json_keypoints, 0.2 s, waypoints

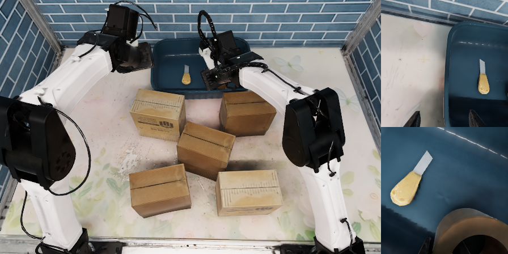R 552 -32 54, 52 29 -80, 49 -87 -1, 23. L 538 183 153, 61 -9 -78, 9 -98 18, 49. Camera -2 10 715, 48 3 -88, 2 -100 -2
{"right": {"points": [490.4, -67.6, 150.8, 541.8, -13.6, 54.4, 562.7, -50.9, 54.1]}, "left": {"points": [464.7, 193.6, 247.5, 541.6, 149.2, 159.7, 535.4, 217.0, 147.3]}}

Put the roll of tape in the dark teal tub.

{"right": {"points": [490.3, -67.5, 150.7, 537.5, -5.9, 54.4, 567.0, -58.6, 54.1]}, "left": {"points": [464.6, 193.6, 247.8, 541.5, 148.8, 160.0, 535.3, 217.5, 147.4]}}
